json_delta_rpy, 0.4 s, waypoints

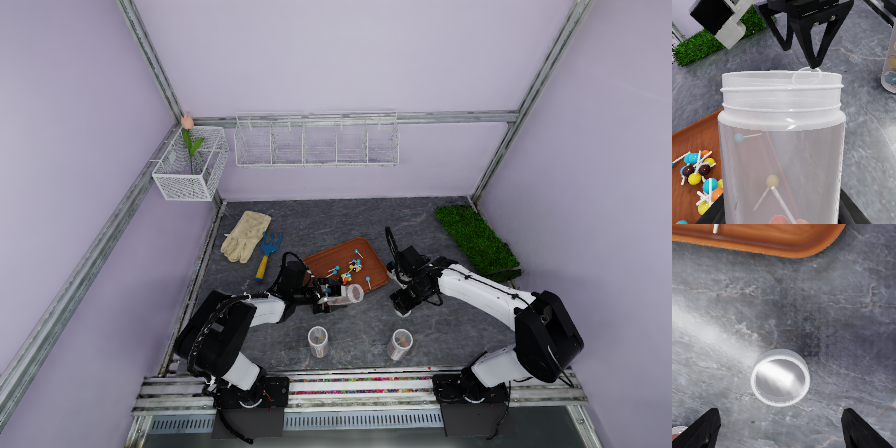R 236 -155 61, 14 8 -99, 53 -85 0, 79. L 246 48 82, 16 -90 -40, -95 -3 -31, 55. Camera -130 74 894, 64 -1 -77, -2 -100 0

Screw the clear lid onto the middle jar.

{"right": {"position": {"x": 0.2, "y": 1.5, "z": -48.0}, "rotation": {"roll": -5.3, "pitch": 8.6, "yaw": -0.5}}, "left": {"position": {"x": -0.2, "y": 0.0, "z": -0.2}, "grip": 0.43}}
